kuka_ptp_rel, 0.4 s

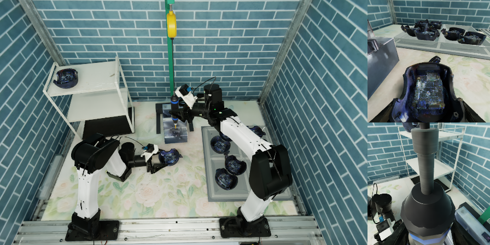R joints 21 96 78 -5 -44 -17, 407 -25 300, 37 89 -28, 92 -39 0, 56. L joints -22 125 34 72 55 14, 308 33 42, 21 -96 -19, -98 -22 3, 76. Camera -148 -47 896, 62 -2 -78, -2 -100 1

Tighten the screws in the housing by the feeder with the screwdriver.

R: GRIP(54.1)
L: PTP_REL {A1 -0.03, A2 2.95, A3 0.47, A4 2.29, A5 -0.09, A6 0.08}
L: GRIP(64.3)
